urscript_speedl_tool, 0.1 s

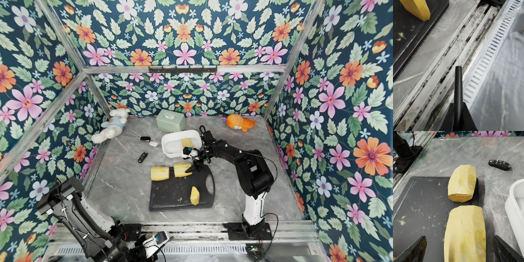R -60 786 407, -82 54 -18, -17 7 98, 81. L -148 797 53, 58 74 33, 51 -1 -86, 9. Camera 889, 0 78 63, 100 1 0

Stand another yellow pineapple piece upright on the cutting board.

speedl(in_tool([-0.053, 0.009, 0.038, 0.01, 0.29, -0.02]), a=5) # right
rq_move(20) # right
speedl(in_tool([0.000, 0.000, 0.000, 0.00, 0.00, 0.00]), a=5) # left
rq_move(254) # left
